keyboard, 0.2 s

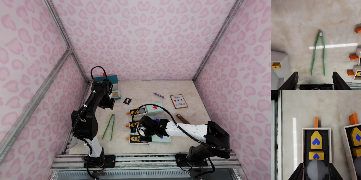R 31 816 252, -49 87 2, 4 0 100, 41. L -208 743 435, -2 100 -4, 100 2 -9, 58. Camera 893, 0 77 64, 100 0 0

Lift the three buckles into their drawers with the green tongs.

R> x1 L> d1 f24 s6 k5
